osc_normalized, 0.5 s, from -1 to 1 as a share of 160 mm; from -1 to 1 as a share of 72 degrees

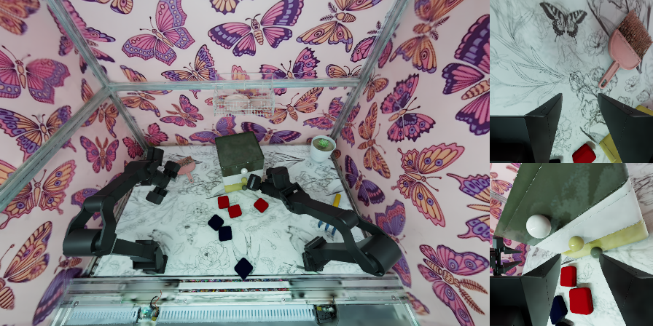R 295 -85 135, 60 63 -49, 14 -69 -71, 47. L 307 298 107, 32 -1 -95, 87 -38 30, 45. Camera -133 -50 799, 63 0 -77, -1 -100 -1

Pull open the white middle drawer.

[0.081, 0.103, -0.049, 0.000, 0.000, 0.003, -0.08, 0.000, 0.000, 0.000, 0.000, 0.000, 0.000, -0.05]
